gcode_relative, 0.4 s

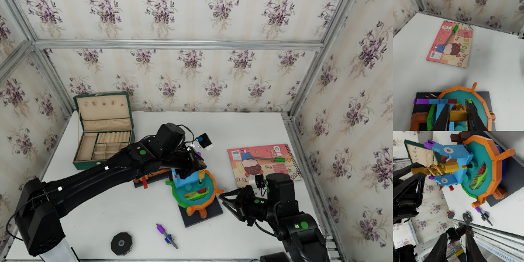R 178 -160 204, 44 74 -52, -37 -38 -85, 22. L 301 -92 214, 27 -73 -63, -94 -35 0, 20. Camera -113 -62 867, 65 -1 -76, 0 -100 2

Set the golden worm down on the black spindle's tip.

T1 G91 G1 X0.0 Y0.0 Z0.0 A0.0 B0.0 C0.0 S22.4
T2 G91 G1 X-0.1 Y-0.5 Z-1.7 A-0.3 B-0.2 C0.0 S0.0
